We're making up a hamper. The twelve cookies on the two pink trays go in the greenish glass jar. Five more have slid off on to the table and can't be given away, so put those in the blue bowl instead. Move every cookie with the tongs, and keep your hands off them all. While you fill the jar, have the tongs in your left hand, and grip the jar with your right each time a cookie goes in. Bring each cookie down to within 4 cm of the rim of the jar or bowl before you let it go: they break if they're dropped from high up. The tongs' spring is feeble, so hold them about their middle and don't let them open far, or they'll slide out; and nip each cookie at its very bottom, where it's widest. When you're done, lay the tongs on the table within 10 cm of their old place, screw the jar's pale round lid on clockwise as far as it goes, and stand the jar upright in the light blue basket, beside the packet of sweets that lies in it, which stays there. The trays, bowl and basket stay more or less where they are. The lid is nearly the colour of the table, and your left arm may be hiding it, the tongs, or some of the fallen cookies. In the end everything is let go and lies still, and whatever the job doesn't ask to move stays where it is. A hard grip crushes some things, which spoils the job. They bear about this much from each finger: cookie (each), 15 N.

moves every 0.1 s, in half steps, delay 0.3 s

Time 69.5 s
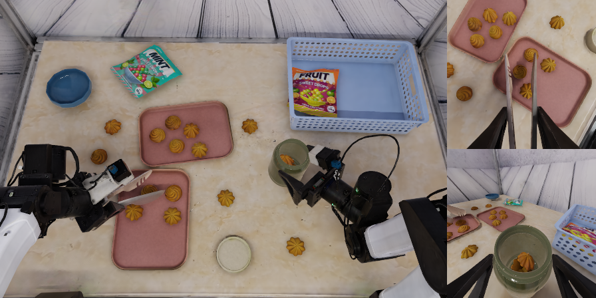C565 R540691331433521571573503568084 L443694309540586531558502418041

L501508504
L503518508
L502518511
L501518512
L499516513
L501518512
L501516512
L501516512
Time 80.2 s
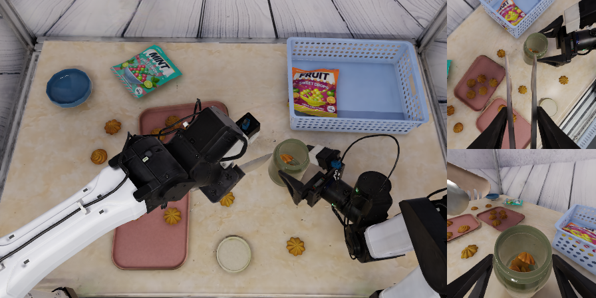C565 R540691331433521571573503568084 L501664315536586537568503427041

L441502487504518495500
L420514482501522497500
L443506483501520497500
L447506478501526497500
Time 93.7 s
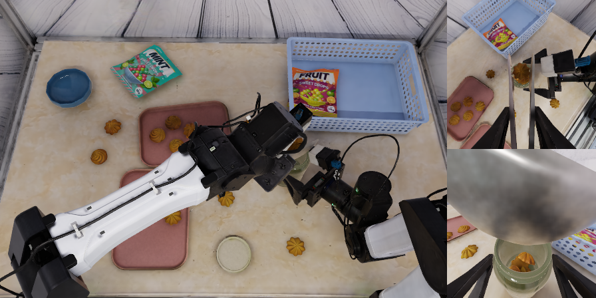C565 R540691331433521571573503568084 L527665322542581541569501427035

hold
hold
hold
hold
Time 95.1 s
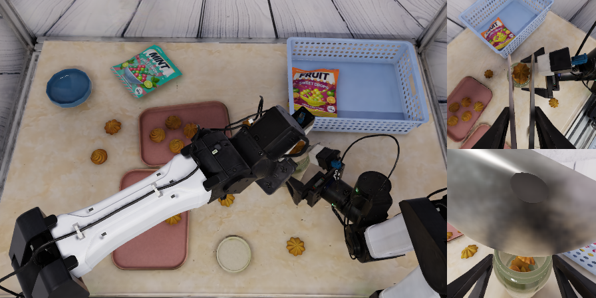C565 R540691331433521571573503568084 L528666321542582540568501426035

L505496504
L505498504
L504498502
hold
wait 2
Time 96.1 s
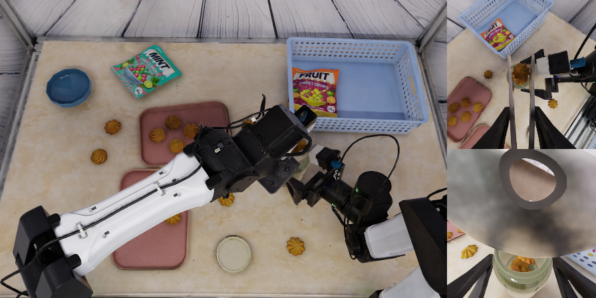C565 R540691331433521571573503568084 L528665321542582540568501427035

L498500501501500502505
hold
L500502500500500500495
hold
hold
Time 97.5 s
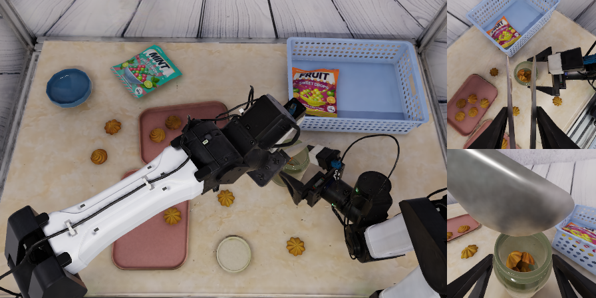C565 R540691331433521571573503568084 L521663324539583541570502428041

L408502490499506498500
L426494495499506496500
L429488495503504493500
L430490497503504491500
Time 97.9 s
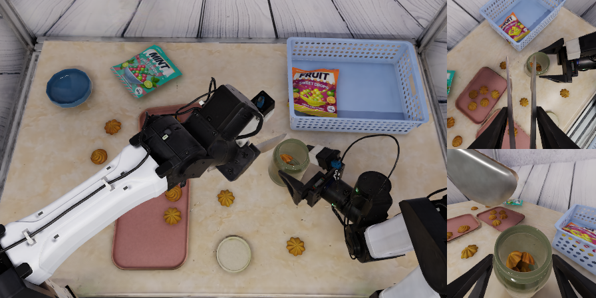C565 R540691331433521571573503568084 L508662325538583541570503429041

L416502494503502491500
L430496497504502492500
L436494498508500490500
L437496500508498487500
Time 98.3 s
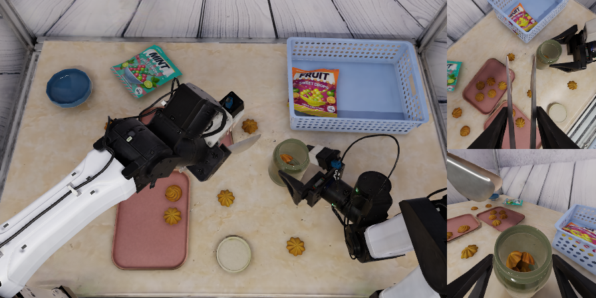C565 R540691331433521571573503568084 L495663325537584540571502430041

L421504501507492488500
L436498502508494490500
L442498503509494489500
L439502503511492488500
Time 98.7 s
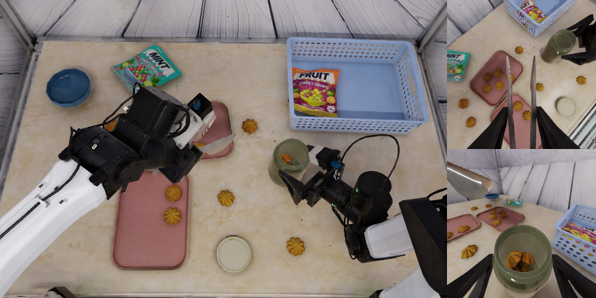C565 R540691331433521571573503568084 L483665326536583543574502433041

L422508503511488488500
L439502503509492489500
L443498505511494488500
L441502506511494488500
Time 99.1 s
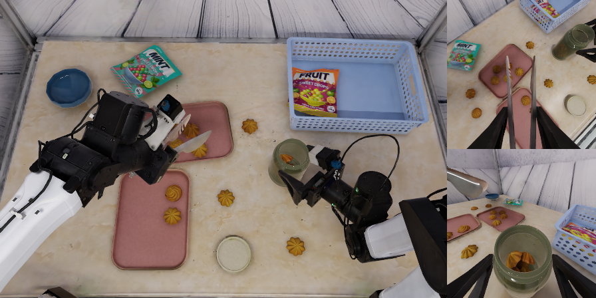C565 R540691331433521571573503568084 L471668327534581547580502440041

L426510505512490489500
L443506502510494490500
L446504503513496491500
L443504505513496491500
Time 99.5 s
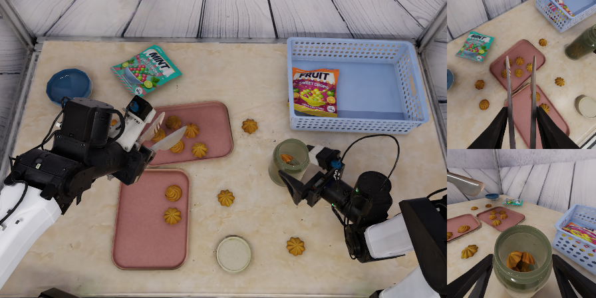C565 R540691331433521571573503568084 L458670328531579552585501447041

L428510505513492491500
L446506503512496492500
L450506505513496491500
L446508506515496490500
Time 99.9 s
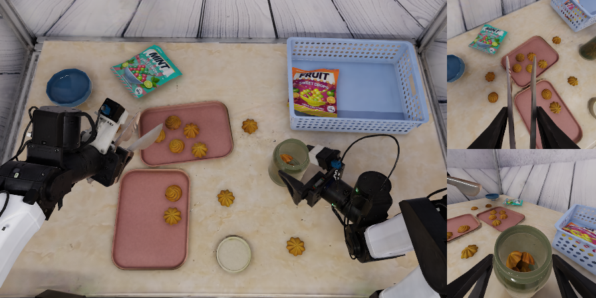C565 R540691331433521571573503568084 L446673329527578557589501455041

L431512506516492491500
L447506504514496493500
L451506507515498494500
L448508509517498493500
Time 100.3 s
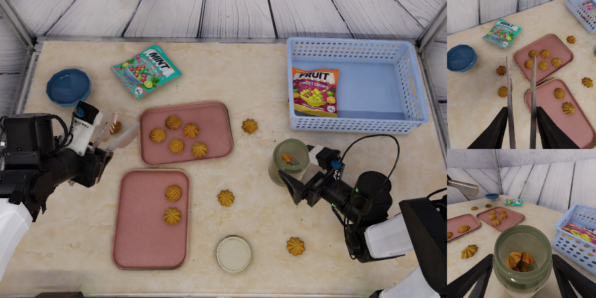C565 R540691331433521571573503568084 L434677330523576560593500463041

L432520507514494493500
L448518506513496494500
L452520508513498494500
L449518511515498494500
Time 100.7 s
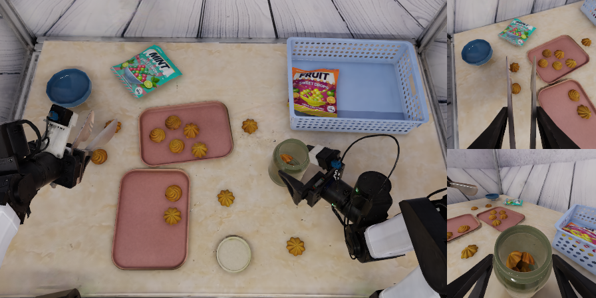C565 R540691331433521571573503568084 L425679331520574565595501470041

L434524509515494494500
L450520508514496495500
L452520508514498495500
L449520511517498496500
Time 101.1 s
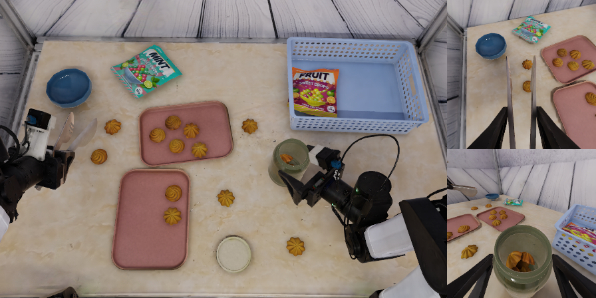C565 R540691331433521571573503568084 L412684332514572568598500479041

L435528511517494496500
L451522507515496497500
L455524509515498497500
L452526511518498498500
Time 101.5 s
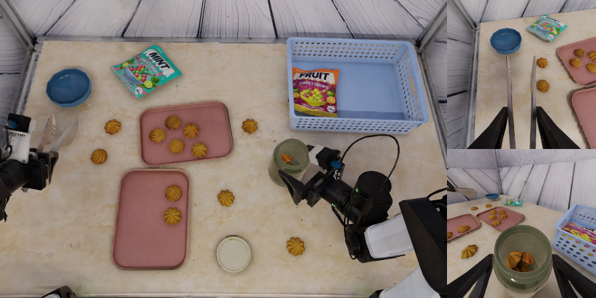C565 R540691331433521571573503568084 L401689333510570571599500486041

L439536510517494496500
L458526507513496498500
L479528505514502500500
L495526506514506500500
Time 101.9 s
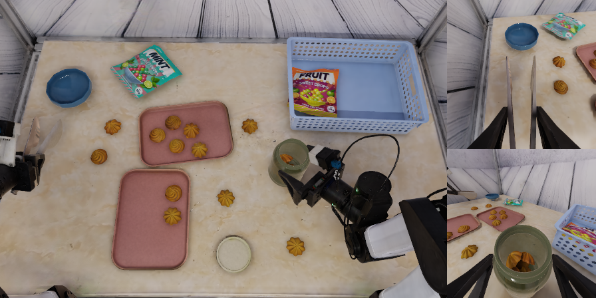C565 R540691331433521571573503568084 L390695334505568573600500493041

L497534502512506499500
L500532500511504498500
L504522499512506499500
L507510500512506499500
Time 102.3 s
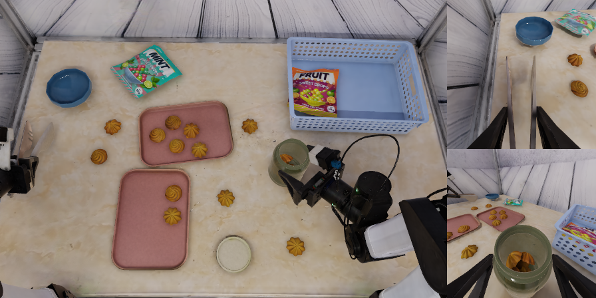C565 R540691331433521571573503568084 L385701335502567574600500497041

L508512497509506499500
L508514494508506497500
L510518493507506495500
L512514492504506495500
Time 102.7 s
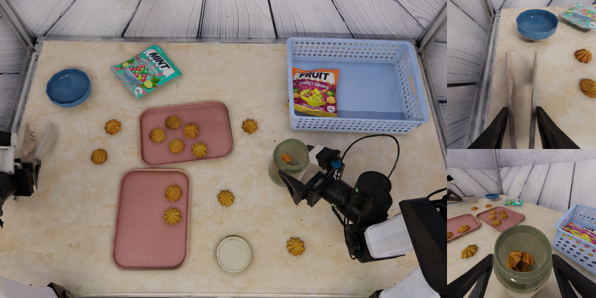C565 R540691331433521571573503568084 L384706336502566575600501497040

L513514491504506495500
L512514492505506497500
L513520491505506497500
L515516490504504495500
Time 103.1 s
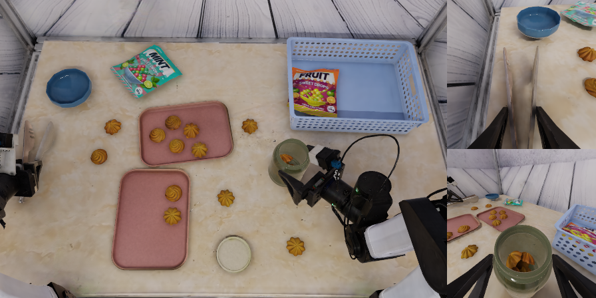C565 R540691331433521571573503568084 L384708336502565576600501497040

L515514487503504493500
L516514484500504493500
L516514484500504493500
L516514484500504493500
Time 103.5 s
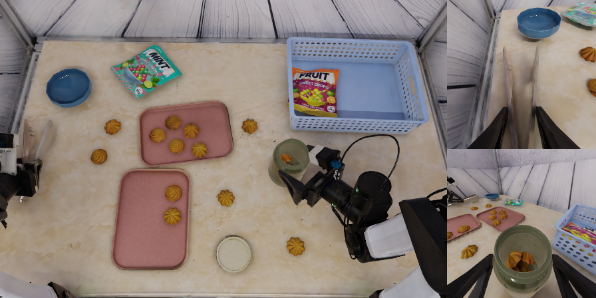C565 R540691331433521571573503568084 L383709337501563577600503496040

L516514484500504493500
L514514485499504491500
L514512488497504492500
L510510490497502495500
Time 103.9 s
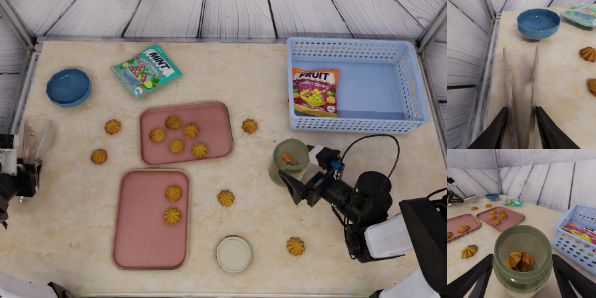C565 R540691331433521571573503568084 L383709337501563578600503496040

L509508492
L505508494
L502504496
hold
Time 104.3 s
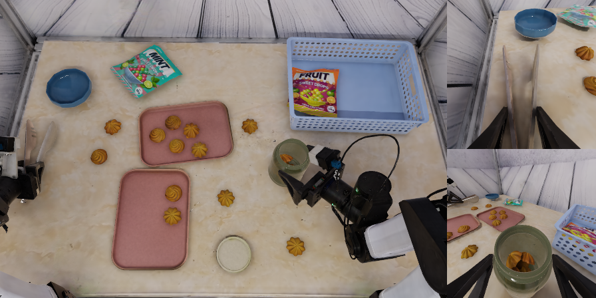C565 R540691331433521571573503568084 L385710336504562578600500495040

hold
hold
hold
L498500501500500500528
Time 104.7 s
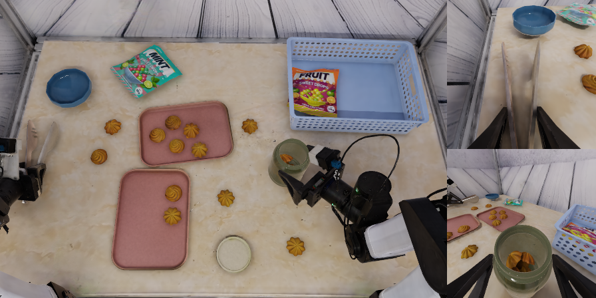C565 R540691331433521571573503568084 L385710335505563578600499494040

L498500501500500500528
L497498502501500502515
L496494505
L495492506
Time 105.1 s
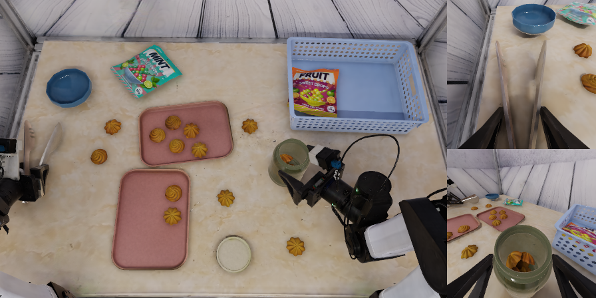C565 R540691331433521571573503568084 L386711334505564577600498494060

L495492506
L495498506502498503500
L494504509502496503500
L494506509502494503500
L497512509501494502500
L497512509501492502500
L497508509501494502500
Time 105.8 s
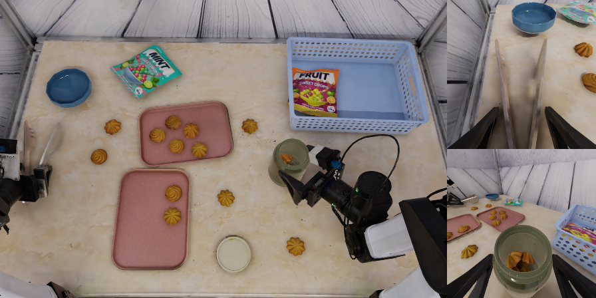C565 R540691331433521571573503568084 L385711335505564577600499495068

L498502508
L498498508
L499498506
L501498504
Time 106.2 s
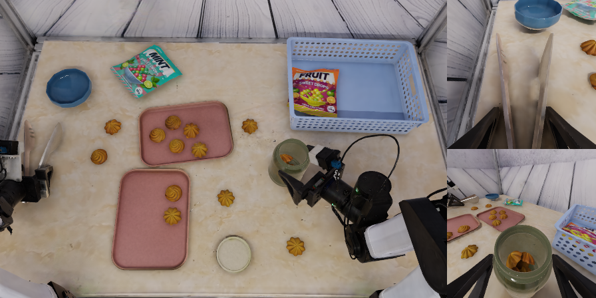C565 R540691331433521571573503568084 L385713335503564577600499497068

L501498504
L502500503
hold
hold
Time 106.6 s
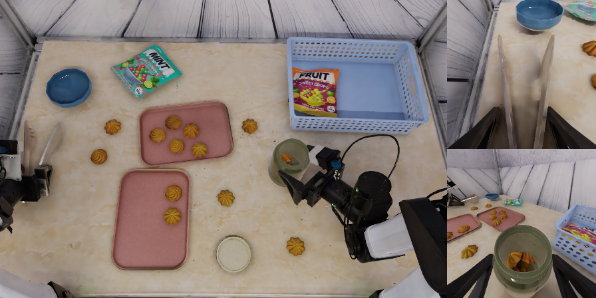C565 R540691331433521571573503568084 L384713335502564577600499498068

hold
hold
L503500508500502500500
L505502514500504500500
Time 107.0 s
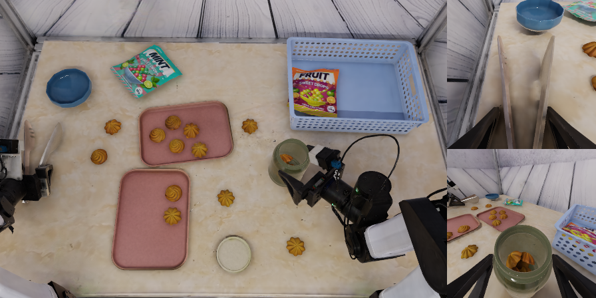C565 R540691331433521571573503568084 L385713336502563577600500498068

L506502520500506500500
L503500525500508500500
L501500519
L501500512
hold
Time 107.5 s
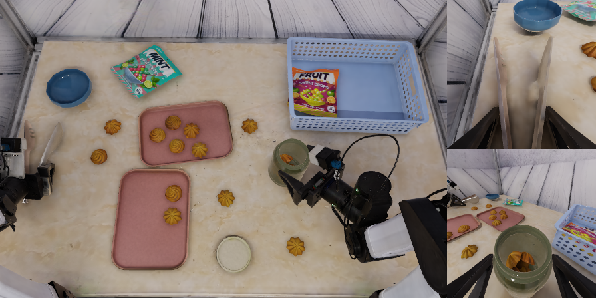C565 R540691331433521571573503568084 L386714337503563577600500497068

hold
L501500502499502498495
L501500502499502498495
L501500502499502498493
L501500502500502500493
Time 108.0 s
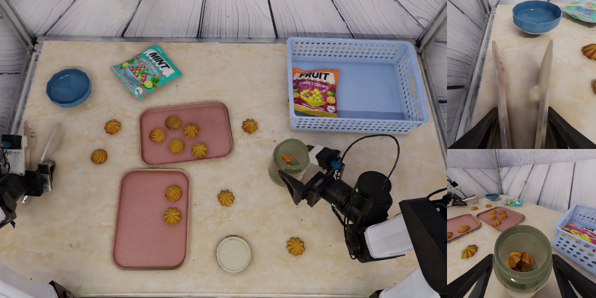C565 R540691331433521571573503568084 L386714339503563578600500496067

L501500502500502500493
L503500501500502500493
L503500501500502500493
L503500501502502499493
